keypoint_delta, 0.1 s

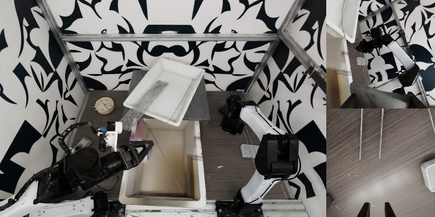R 357 793 459, 9 99 10, 88 -3 -48, 20. L -47 494 231, 80 17 57, 38 -89 -26, 61. Camera 903, 1 79 61, 100 -1 0

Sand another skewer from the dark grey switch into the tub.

R498505523499496517503499508 L500500500498503502501495499
